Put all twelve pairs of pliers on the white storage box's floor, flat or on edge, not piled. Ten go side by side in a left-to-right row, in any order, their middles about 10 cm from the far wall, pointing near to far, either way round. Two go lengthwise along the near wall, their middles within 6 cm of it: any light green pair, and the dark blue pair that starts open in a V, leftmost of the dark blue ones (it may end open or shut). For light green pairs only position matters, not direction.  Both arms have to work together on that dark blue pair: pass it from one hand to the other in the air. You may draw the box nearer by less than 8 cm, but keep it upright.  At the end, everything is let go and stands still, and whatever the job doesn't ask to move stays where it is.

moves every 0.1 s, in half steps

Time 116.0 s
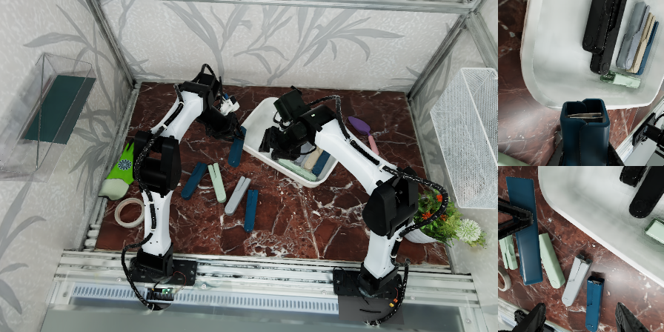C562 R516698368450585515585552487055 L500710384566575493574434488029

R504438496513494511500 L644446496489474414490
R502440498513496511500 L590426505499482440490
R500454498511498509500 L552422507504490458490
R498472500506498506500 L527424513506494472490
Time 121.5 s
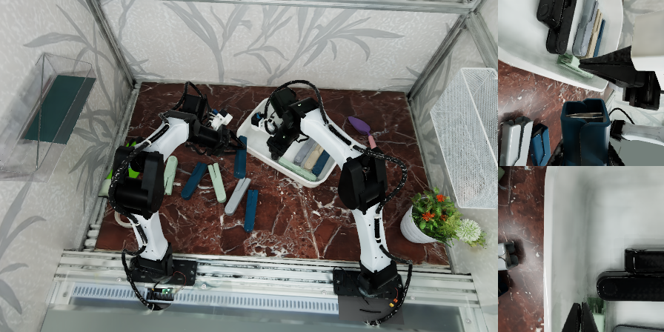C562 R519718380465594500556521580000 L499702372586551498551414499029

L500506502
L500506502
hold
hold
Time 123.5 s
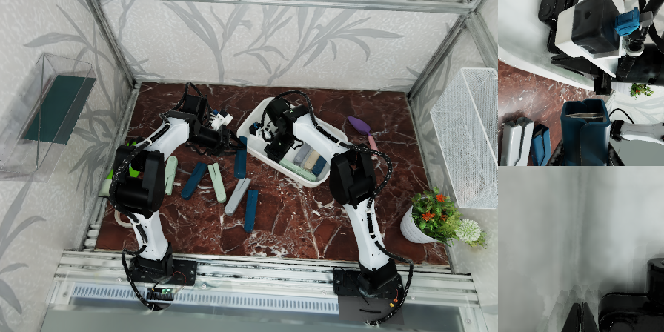C562 R519733380469595493557525579000 L499703372586551498551414499029

R520496535
R524494539
R520496531
R515496521
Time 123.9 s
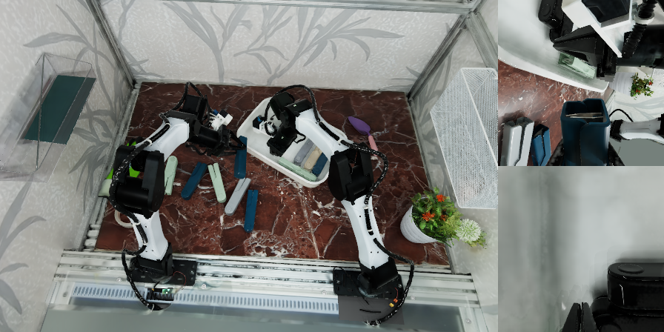C562 R521732386469595494558524578000 L499703372586551498551414499029

R508498508
R504498502
R506496496
R506494496
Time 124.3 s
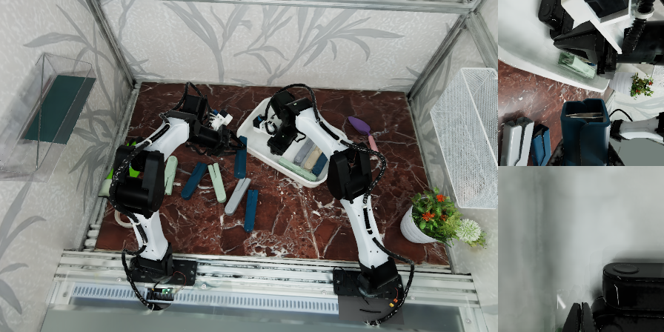C562 R522733387469595494558524578000 L499703372586551498551414499029

R506466492
R505438488
R505406486504504502500
R503378488510510507500
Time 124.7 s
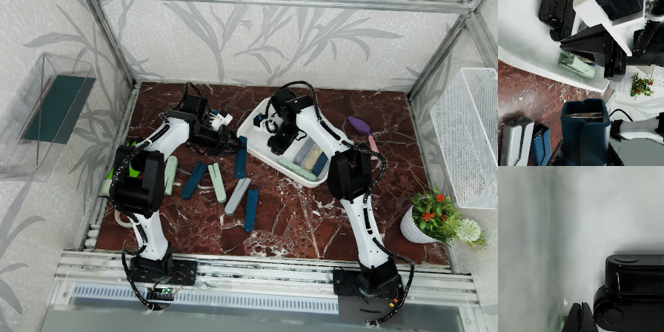C562 R522730386470595492558525578000 L499703372586551498551414499029

R524376463505530510540 L504500504
R543376442499548514540 L509498510502500500490
R552384423489566519540 L540498532
R548392429487578523518 L569496554
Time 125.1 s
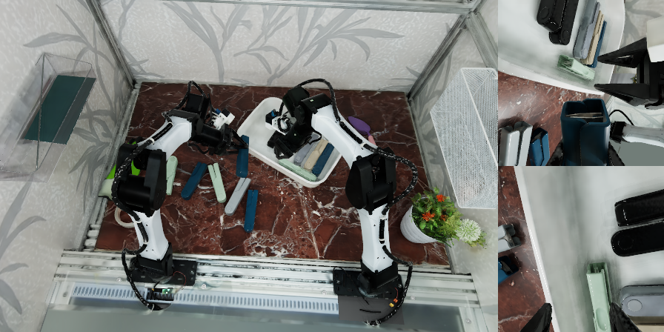C562 R528716376467594493569530565046 L501703373586551498551414500029

R511400449487584527510 L584496564
R476404463488588531500 L581498562500498498490
R439404483490588533500 L546498542
R415406489490588535500 L519496527
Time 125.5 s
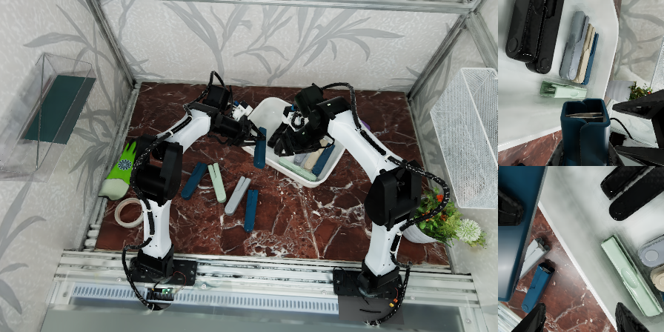C562 R529702370455589503587543525055 L515704381586551496551414498029

R413414491492578532500 L503496512
R425420492496572530500 L499494510
R456432498499554524500 L497494510
R478444503503540516500 L496494508
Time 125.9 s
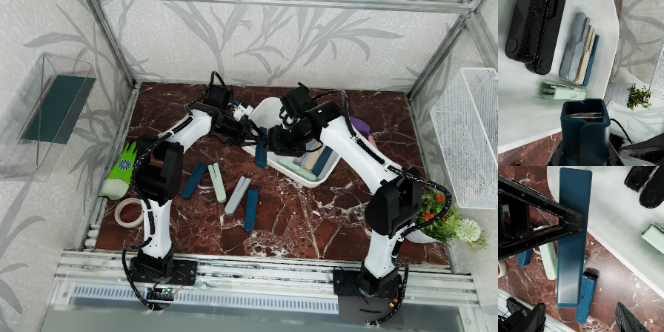C562 R518696368448585511585552498055 L516704382586551496551414500029

R494460506507526510500 L498494508
R498470506508516506500 L496496506
R498470504510510503500 L496498504
R498468504512506503500 L496500502
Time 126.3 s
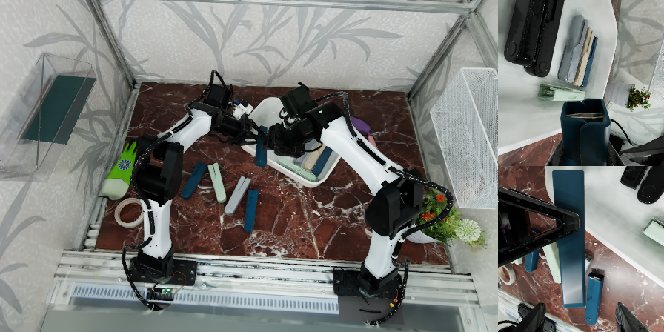C562 R518695368447584514583554488055 L516703382586551497551414499029

R498468504512504503500
R500470504512502503500
R500480504508502502500
R500494502
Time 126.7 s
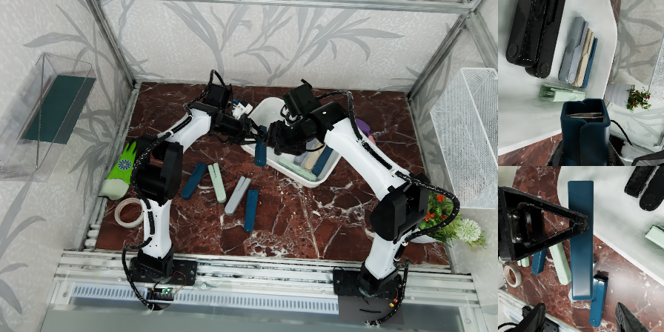C562 R517690369446582520582556490055 L515703383586551498551414499029

R500506502
R500508500
R500506500
R500506500
R500506500
R500506500
R500506500
R500506500
R500504500
R500506500
R500504500
R500504500
R500504500
R500504500
R500504500
R500504500
hold
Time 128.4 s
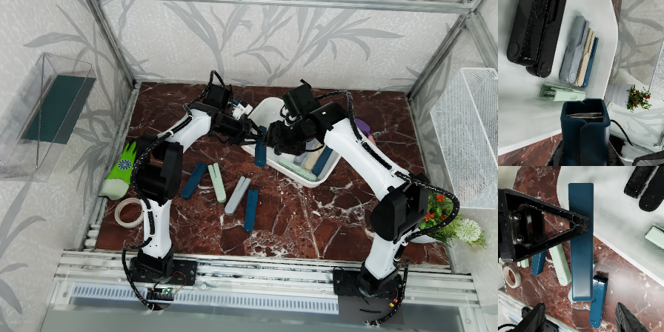C562 R517690369447582520582556490055 L515703383586551498551414500029

hold
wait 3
R490512505502498502500
R478524509504498504500 L500498500
R463552514504496504500
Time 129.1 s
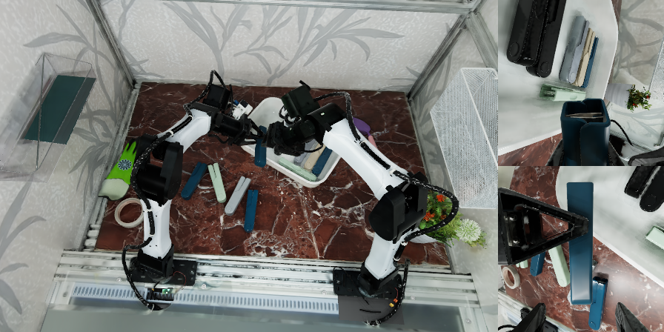C562 R517691369446582520582556490055 L515703383586551498551414499029

R451572519
R457566518502498502500
R467550516
R481518513504502504479
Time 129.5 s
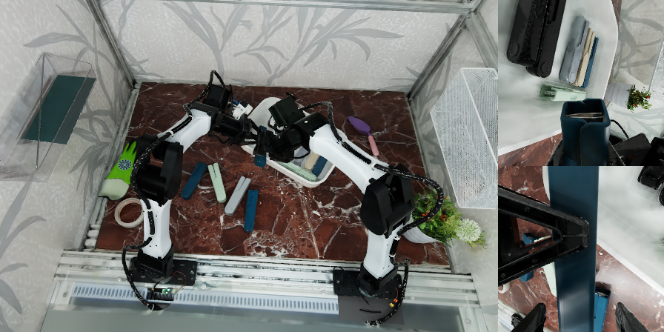C562 R511704369447583516583555491055 L515703383586551498551414499029

R491500511504502504479
R493494510504502504488
R494496508
R494496508504502504479
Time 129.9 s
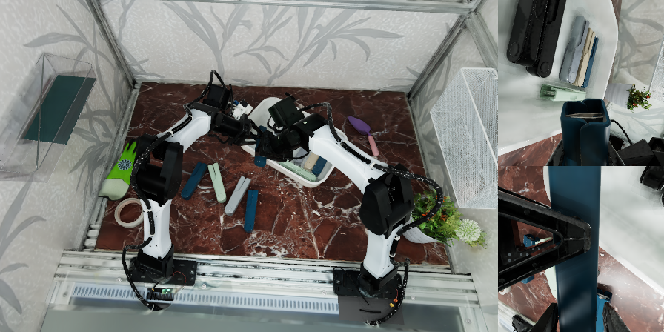C562 R510704370446583517583556491031 L515703383586551498551414499029

R494496508504502502479
R498498506504502500488
R498498506502502502489
R498498506502502502489
R498498506
R498498504
R498498504 L500500498498500500524
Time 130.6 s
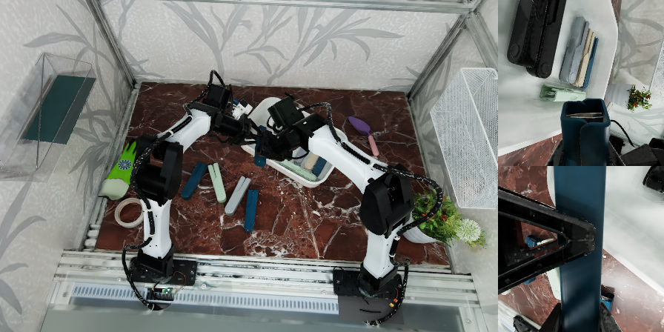C562 R510704370446582518582556491026 L515703383586551498551414499032

R500498504 L500500496496500500524
L490496493494500502517
R502500496 L479492491492500502500
R505504490496496496490 L453484488492500506500
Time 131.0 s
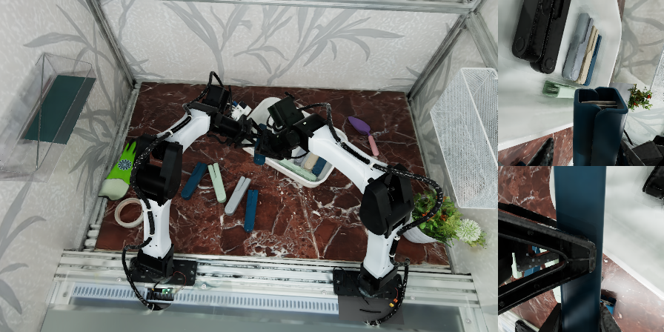C562 R510704372446582520582557491026 L513704382585552496552415502052

R509506485494496494490 L429472490494500508500
R517504485491484486490 L397480488501500526500
R527502487489474477490 L367496481506498544500
R528488506498446466490 L337520477514498565513
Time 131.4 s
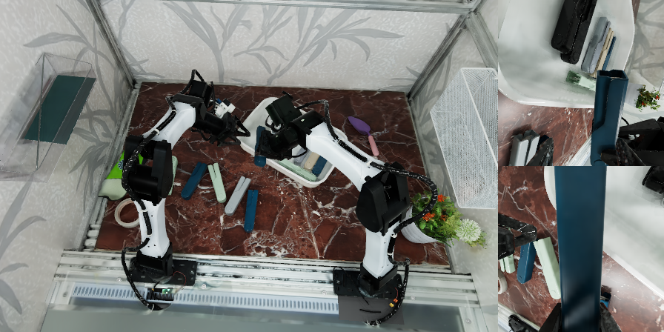C562 R510704371449585514585552495026 L498703382579562499562422504055

R531476524508422460490 L322534472518500579513
R534488544528406454490 L310544472523502589507
R539508546539398452490 L300552473523504595500
R544546536541394448490 L294560471519504599500
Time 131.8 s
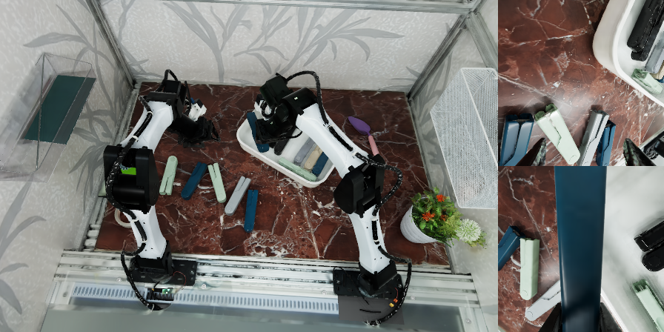C562 R510701380458590511587537531026 L473707380554584509584446498064

R540568538541392448490 L290560475519504601500
R538574532529406452490 L312552476515504589500
R534570528520422461490 L335538483514504579500
R525548519511448473490 L387522492511506557500
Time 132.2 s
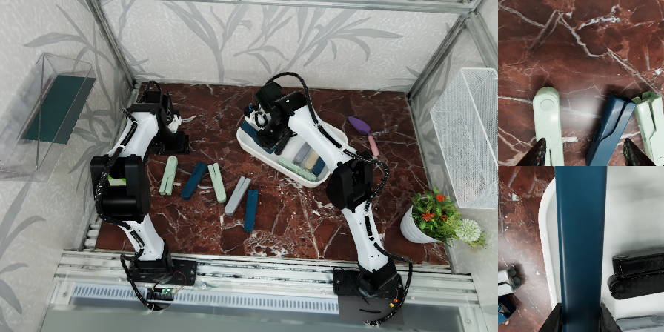C562 R514715384475596509567510574026 L443716375512598515599489495064

R517522513507466484490 L428510496506506538500
R510500507504480494490 L462502500505504524500
R506490506504488498490 L476500501503502514500
R504492504502492498490 L484500499503500510500
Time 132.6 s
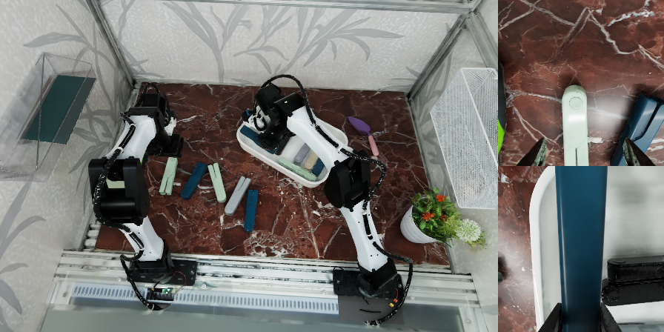C562 R515717385479597510560505580026 L438717375502598517600499493064

R504494502 L488498499500500508500
R504494500 L488498499500500506500
R506496498 L490498497
R506502496 L492498498
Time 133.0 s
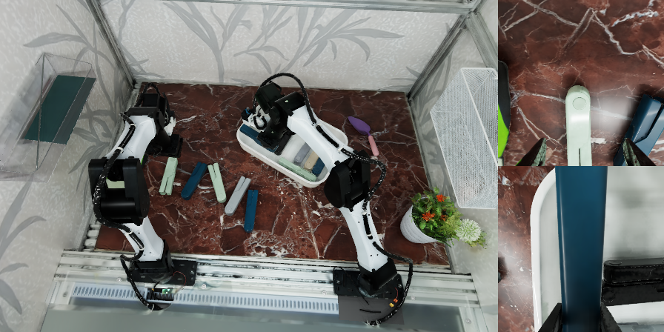C562 R515716386479597511558504581026 L437717375501598518600501492064

R506504494 L494498498
R502504496 L496500498
R500502496
hold
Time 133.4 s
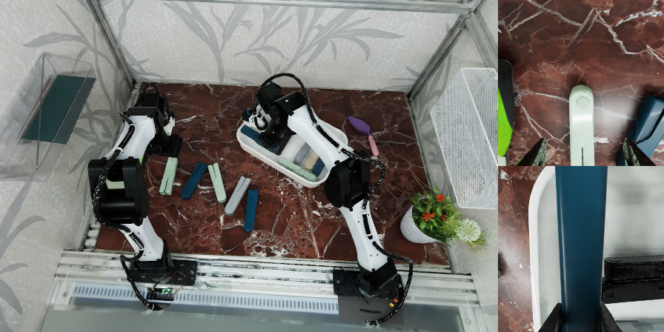C562 R516716386480597510558504581026 L436717375499598518600502492064

hold
hold
hold
R502508498496502498490 L500510502502500500500
R506520496492502494490 L496520508504500500500
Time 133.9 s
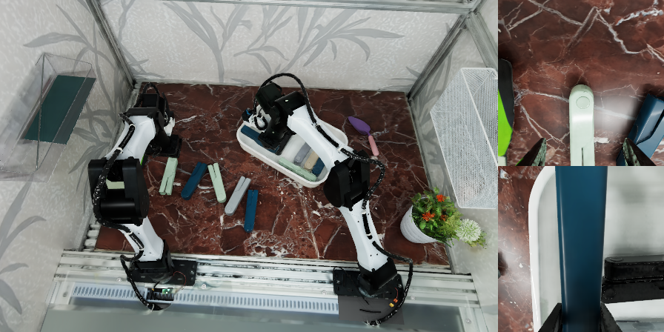C562 R516716386480598509558504581026 L436717374499598518600502492064

R506542498488502493490 L497548510
R508560498485502491490 L495568516508500500500
R508564498487504491490 L497580514506500500500
R506558498490502493490 L499582514502500500500
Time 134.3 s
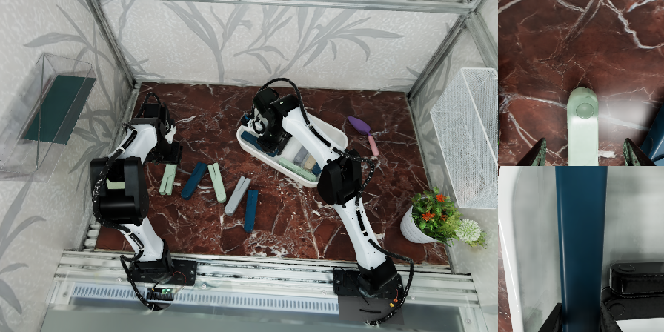C562 R516725386484599503558507581026 L435726373499598519600502493064

R504540500494502496490 L499566516
R502526502 L499556512498500500500
R506520502 L500538508498500500477
R508522500 L500528506498500500477
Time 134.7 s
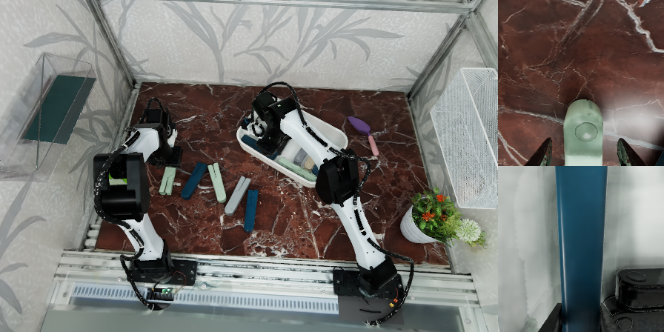C562 R517730385485599501559508581026 L435731374499598519600502493048

R512522495 L500524504496500500488
R508510494 L500522502
R500496494 L500522500494500500477
R500492496 L500522500494500500477
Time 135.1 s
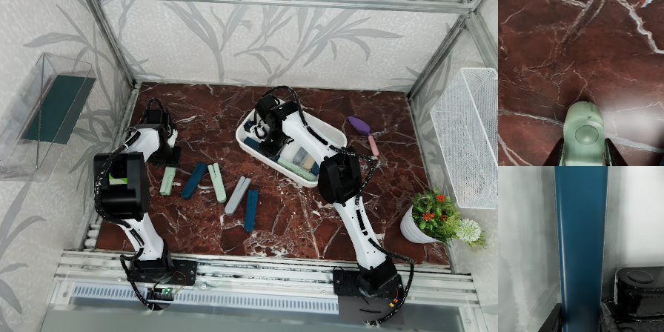C562 R519733386485599500560509580026 L435732374499598519600502493032

R500492496502500500490 L502512494492500500487
R502492494 L501506488490500499488
R502492494 L501468484488500499488
R502492494 L503430480488500499488
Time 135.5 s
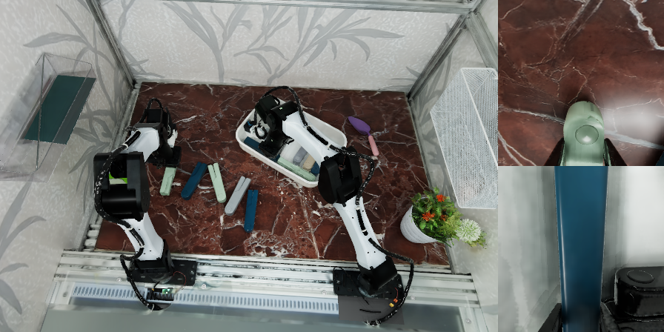C562 R519733386485599500560509580026 L435731373499599517600502493031

R502492494500500498514 L501400488492500498490
R500492496 L502382496500500500490
R500484496 L510396497502500496490
R500478496502500500491 L518416497502500494490
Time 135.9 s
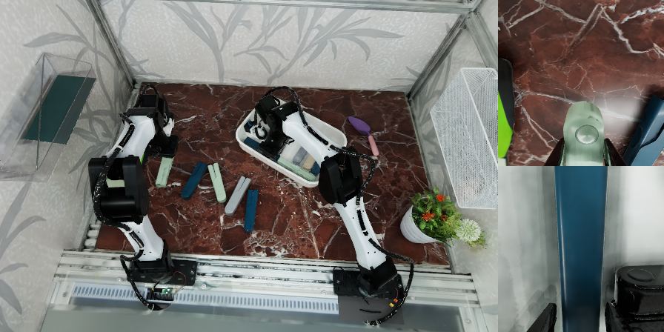C562 R519734385486599500560508580037 L435717375499599517600502493031

R498440498508500504491 L562440501499500476490
R496404500515500509495 L607452508498498458490
R494374498517508517500 L661452523499498438490
R490362497517516523500 L698454533500498422490
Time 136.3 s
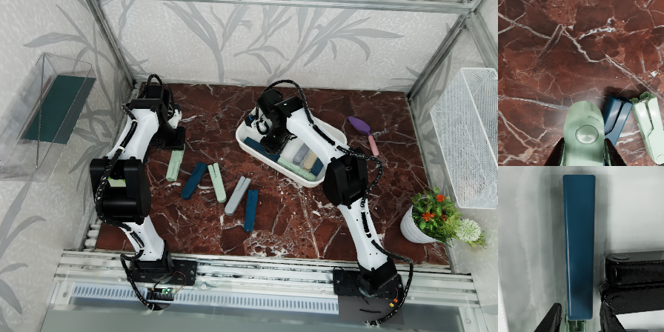C562 R519722386482598507561506579030 L449710378515597518599486492031

R483368485510542540526 L714456539497498412490
R477382473501564554526 L720452540499496408490
R474394461500584568514 L723442548501496404490
R464390468504598580500 L725432554505498402490
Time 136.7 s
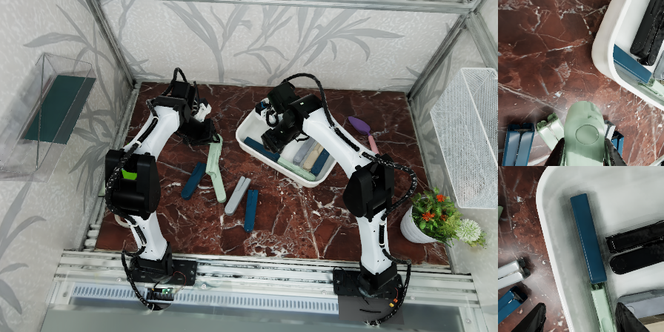C562 R520705379467593516579518558055 L480706383551584518586450493031

R462394468513608585500 L717440548503500404490
R454394470519612589500 L704452537499500406490
R461418478520606579500 L657474518490500424490
R471438490522600567500 L617486508487500443490
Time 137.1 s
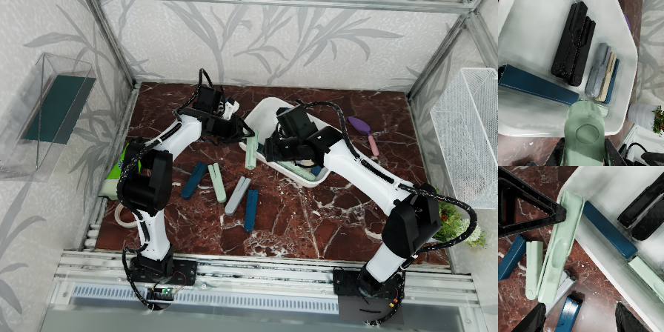C562 R517695367453579540588544517055 L508705386577561517562422496031

R482460509517578547500 L568482506490502460490
R495478518512558531500 L538480502493502474490
R498478528511538521500 L524480501495504482490
R500478528511524515500 L518486497497504488490
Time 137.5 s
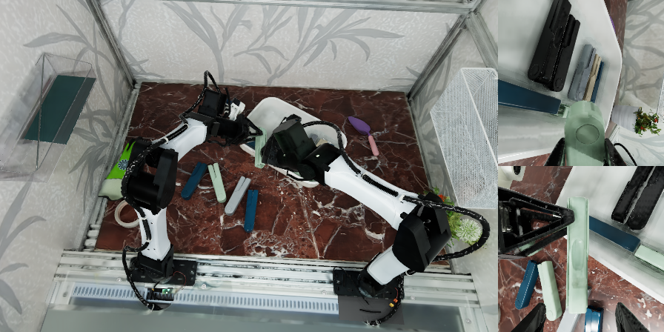C562 R517695367457572554584554495055 L513704387582554517555416500031

R495472522511514511500 L516490495497506490490
R493472518511508509500 L516490495499506490490
R493474516510506507500 L516492495499506490490
R493474514510504507500 L516492495499506490490
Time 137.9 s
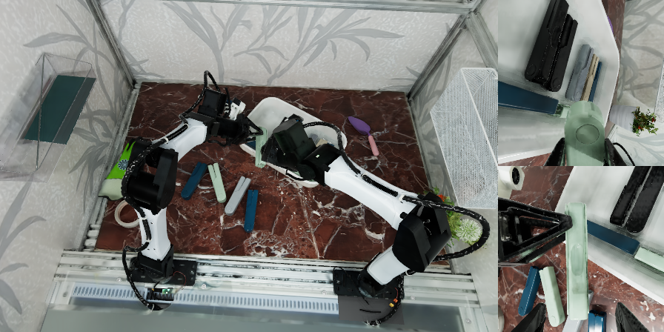C562 R518694368457571556583555493055 L513704387583553517554416500031

R493476512508502506500 L512494495500504492490
R494482508506502504500 L508498496
R496488506 L504498498
R496492504
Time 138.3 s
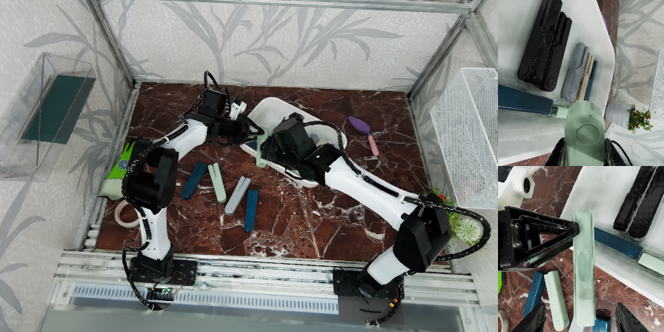C562 R517692369457569559582557494055 L514703387585550515551414500031

R498494504
R498494502
R498494502
R498496502
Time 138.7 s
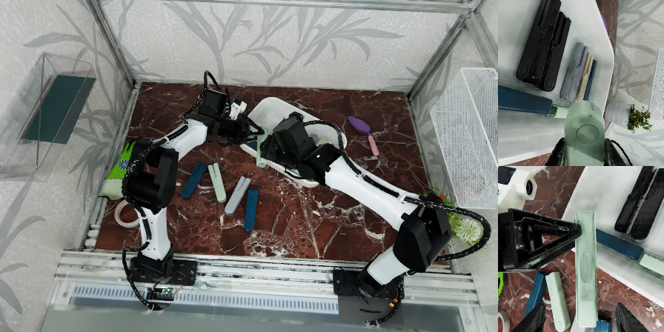C562 R517691369456568559582558494055 L514703387585550515551414500031

hold
hold
R500504498
R500504498
R500504498
hold
hold
R500504500
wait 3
R495512512506502502500
R487522525514504505500
R478550543514506503500
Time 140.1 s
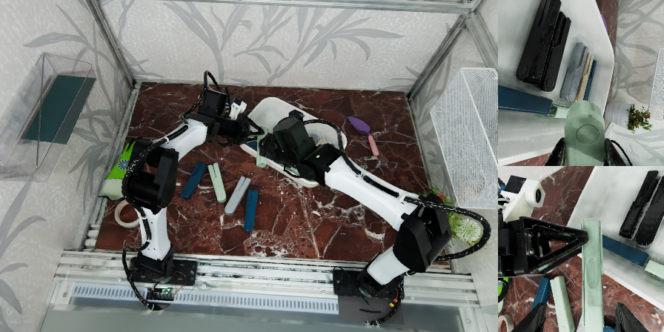C562 R516690372455564562580560496055 L514703387585550515551414500031

R475582555512508499500
R479586549504506496500
R488574537
R497540520502502498479
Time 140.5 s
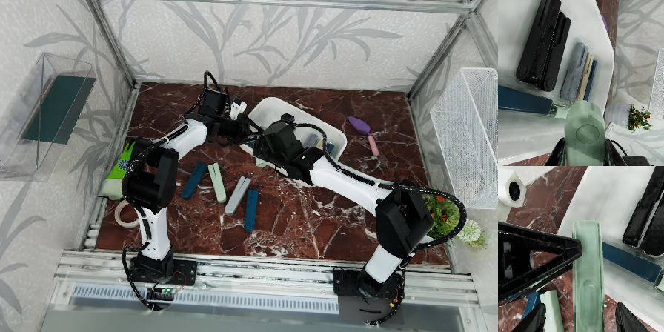C562 R512701377458564564581559495051 L514703387585550515551414500031

R503520514502502498479
R504518508500500498488
R502516508
R500514506502500500479
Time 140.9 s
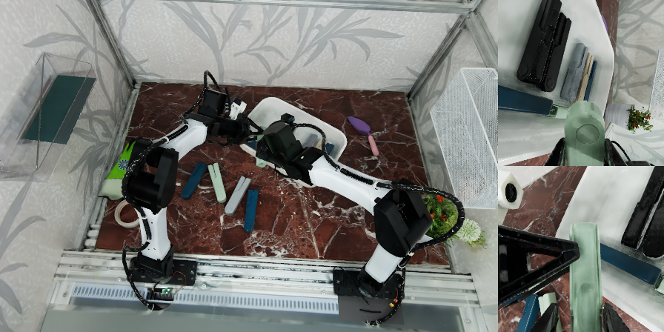C562 R513702378459564565582558494031 L514703387585550516551414500031

R498516506502498500479
R494510504502498502488
R496508504502498502489 L504500496
R494508502500498500489 L504498496
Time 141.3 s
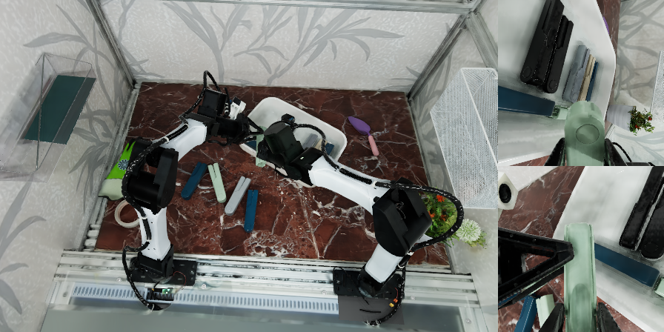C562 R513702379459564565581558494025 L513703387585551516551414500031

R496506502500498500489 L504498496
R498504502 L506498494
L506496494
L506496492498504498522
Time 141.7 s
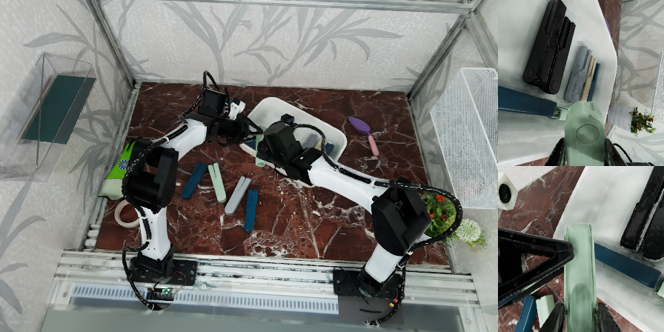C562 R512703379459564565581558495025 L513704388584551517552415500034

L506496492496504498522
L493494488494502500516
R506500496 L474492493494498502500
R508500494 L441488487492498508500
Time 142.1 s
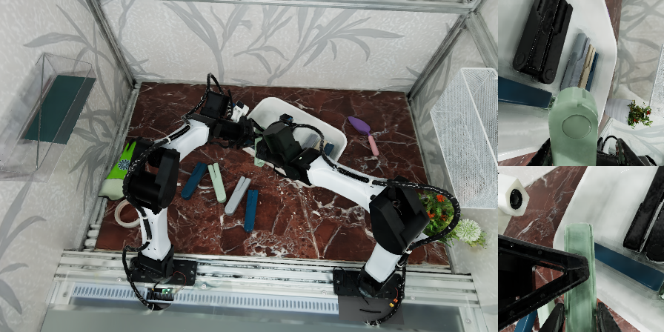C562 R512704379458563565581558496025 L515704383585551510551414503052

R510502491496502496490 L415482479491500515500
R532508500493512486490 L380492464498510536500
R557514509491522474490 L361496449509522558500
R602516541488544455490 L339518443522532583500
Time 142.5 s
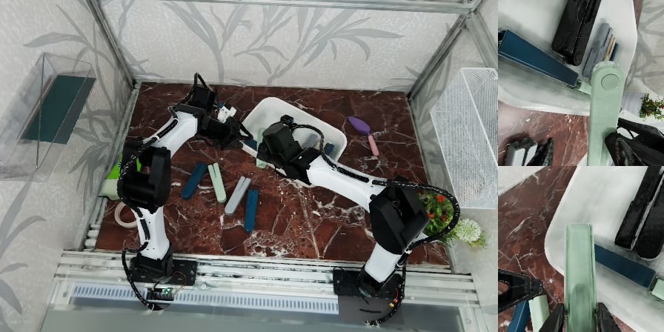C562 R514705380464567565584553492025 L501705380577564505564423503052

R636516567487564441490 L318544434532540602500
R661540587486576435490 L302560435538544612500
R671568583484580433490 L292564439542544618500
R643582554483566443490 L311558444536538606500
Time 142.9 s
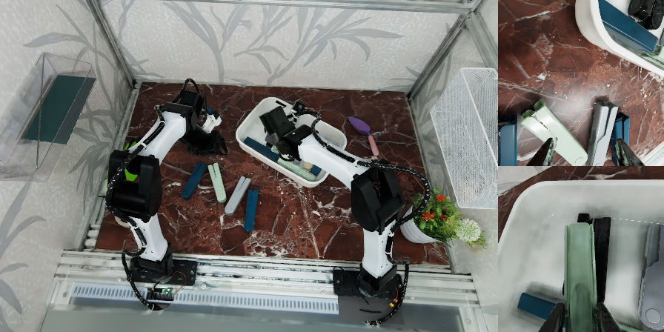C562 R533712396503574567588530462025 L477713371542591507589461477052

R612574534486552457490 L335546455531532592500
R573536508493534472490 L381524478522522565500
R544502500501522484490 L413510493516512543500
R528484496503514490490 L440498505511506527500
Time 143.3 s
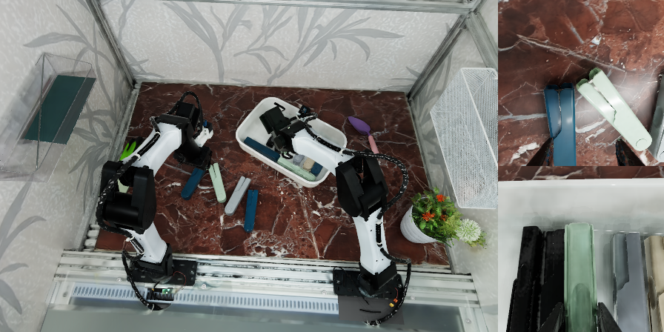C562 R542722400522576561584517449025 L464718366517598511592488463052

R522482497504510492490 L454496502509502520500
R520482497504510492490 L460494500507500516500
R518484495504508492490 L464494500507498514500
R518484495502508492490 L466492498505498512500
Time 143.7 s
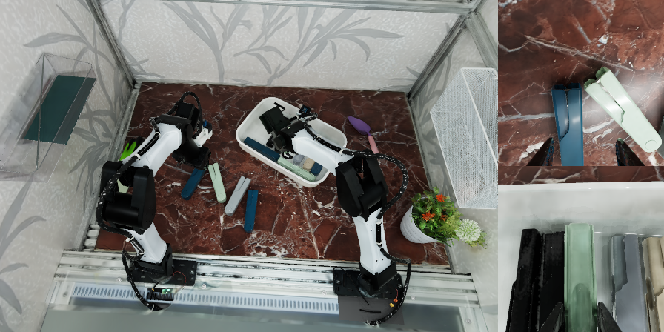C562 R543721400523576561584517448025 L462719366515598512592491462052

R518484495502508492490 L466492498505498512500
R516486495502508494490 L472492498505498510500
R512488497502506496490 L482496497502498506500
R508492498 L492502496
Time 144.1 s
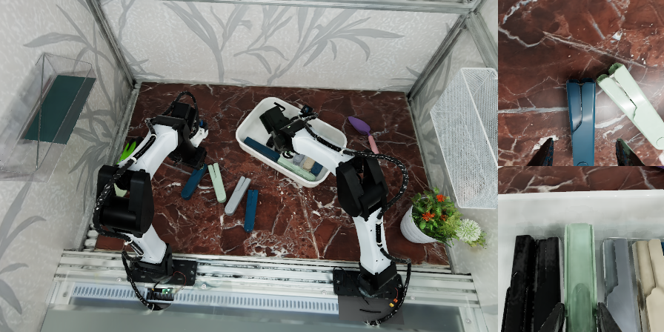C562 R545720399527575561583515445025 L459717366511598515593496463052

R504494498 L498504498
R500494500
R498496500
R498496502
R498496502
R498496502
R496496500
R496496500
R498496502
R500496502
R498496502
R498498500
hold
R498504500 L498512504
R496512500 L499520510504498500500
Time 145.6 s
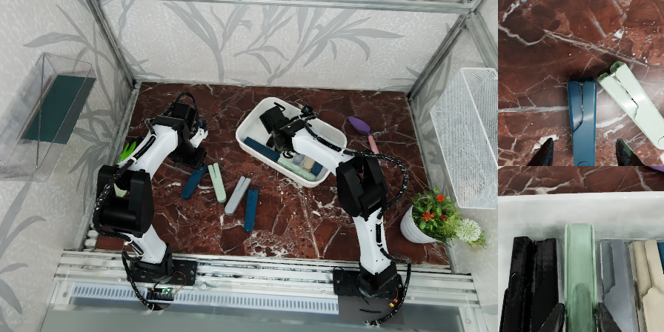C562 R545720399528574561582514445025 L458718366510598515593496463052

R496530500496500498490 L501550512
R496548500494500496490 L503574514
R498560500492502494490 L505582512
R498572500490502495490 L507580512502498500500
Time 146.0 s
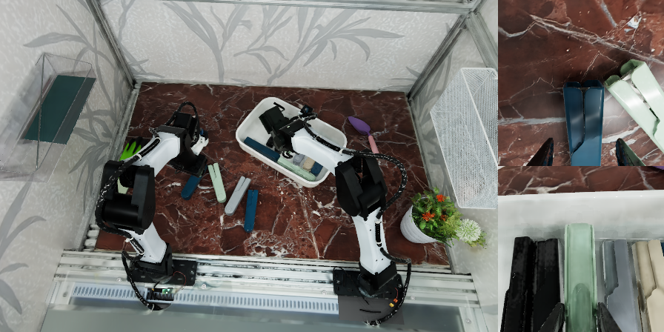C562 R545721400528574561582514445025 L458729364510599513593495463052

R500570498490502495490 L507556514
R502560496492500494490 L507538514504498500500
R502544496494500496490 L507520512
R502540496494500496490 L506514508
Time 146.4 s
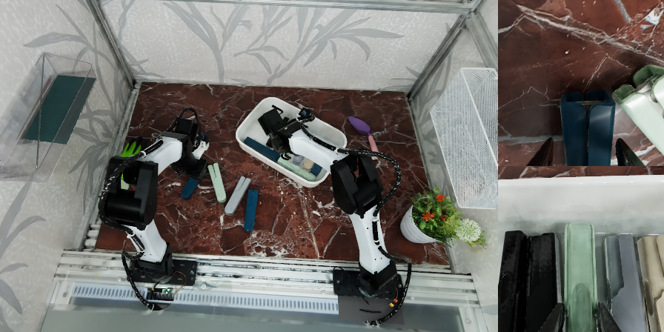C562 R545725400529575560582513444025 L458734365510598514593495464052

R502540494492500494490 L506510506500500500493
R502542492492500494490 L506510504498500500493
R490542499490500493490 L506508502498500500470
R478542505488500493490 L506508502498500500473
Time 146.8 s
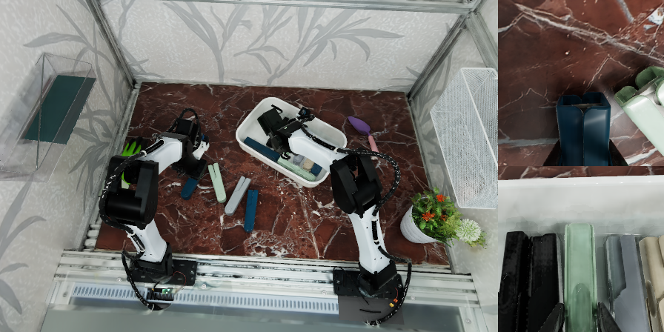C562 R544725401529575560582513444025 L458735365510598514593495464031

R461540516490500493490 L502500498496500502486
R453540517490500493490 L502496492494500502490
R458540510490500493490 L499460488492500502490
R470542504490500493490 L499422484492500502490
